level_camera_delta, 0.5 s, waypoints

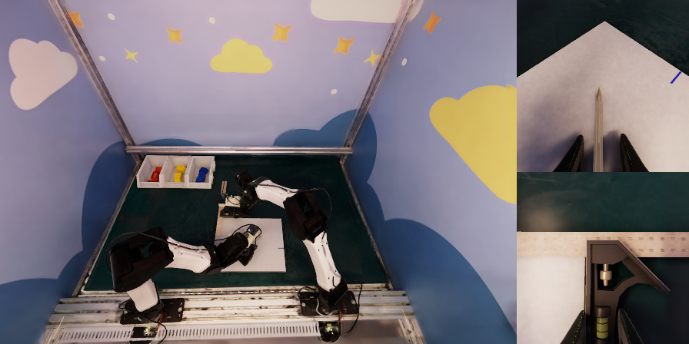R -79 864 520, -47 88 -1, -1 1 100, 27. L -5 863 372, 53 64 56, 73 0 -69, 34. Camera 891, 2 74 67, 100 -3 0

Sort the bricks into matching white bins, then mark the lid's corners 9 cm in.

R501499496501500498473 L496505499499501501501
